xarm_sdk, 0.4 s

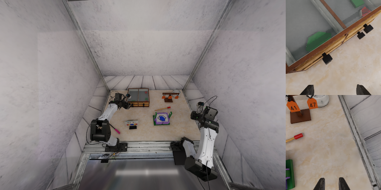R 216 -397 254, 68 -19 -71, -26 -97 1, 20. L 382 207 162, 47 -46 -75, -61 -79 11, 55. Camera -117 59 902, 65 -1 -76, -1 -100 0
right.set_servo_cartesian([215.9, -397.0, 253.5, 179.0, -45.1, -14.4])
right.set_gripper_position(196)
left.set_servo_cartesian([382.3, 207.1, 162.3, 171.9, -40.8, -32.2])
left.set_gripper_position(533)

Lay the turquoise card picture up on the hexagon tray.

right.set_servo_cartesian([215.9, -397.0, 253.5, 179.0, -45.1, -14.5])
right.set_gripper_position(198)
left.set_servo_cartesian([275.2, 192.3, 173.9, 157.6, -51.2, -53.2])
left.set_gripper_position(483)
